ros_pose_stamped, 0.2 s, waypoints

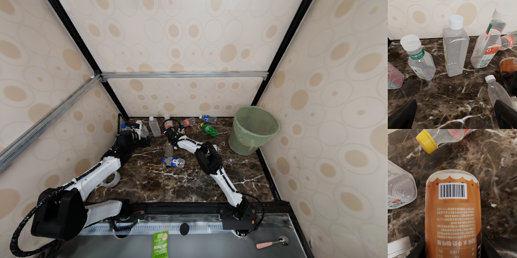R 480 53 30, 66 -1 -75, -25 -95 -20, 53. L 396 264 178, 86 -9 -50, -11 -99 0, 94. Camera -59 -59 799, 64 -1 -77, -1 -100 1
right_pose: {position: {x: 0.4804, y: 0.0534, z: 0.0304}, orientation: {x: -0.922, y: 0.155, z: -0.350, w: 0.051}}
right_gripper: {position: 0.0531}
left_pose: {position: {x: 0.3959, y: 0.2644, z: 0.1777}, orientation: {x: 0.866, y: -0.046, z: 0.497, w: 0.025}}
left_gripper: {position: 0.0940}

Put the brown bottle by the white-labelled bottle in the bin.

right_pose: {position: {x: 0.4767, y: 0.0373, z: 0.0601}, orientation: {x: -0.929, y: 0.144, z: -0.339, w: 0.044}}
right_gripper: {position: 0.0123}
left_pose: {position: {x: 0.3957, y: 0.2645, z: 0.1776}, orientation: {x: 0.866, y: -0.047, z: 0.497, w: 0.025}}
left_gripper: {position: 0.0948}
